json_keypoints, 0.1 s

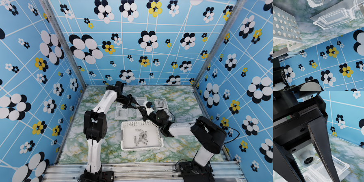R 365 10 196, 74 67 -4, 67 -74 -3, 11. L 388 31 184, -17 -80 -57, 87 -40 30, 31. Camera -74 84 878, 66 -7 -75, -10 -99 1
{"right": {"points": [276.0, -70.7, 200.4, 354.2, 21.5, 196.7, 374.8, -1.1, 195.7]}, "left": {"points": [408.6, 127.7, 252.7, 410.3, 21.2, 191.8, 365.9, 41.5, 176.6]}}

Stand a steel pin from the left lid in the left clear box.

{"right": {"points": [277.7, -72.8, 201.6, 359.8, 15.2, 198.3, 373.2, 0.4, 197.7]}, "left": {"points": [411.6, 147.6, 260.6, 412.9, 41.8, 198.6, 368.6, 62.2, 183.8]}}
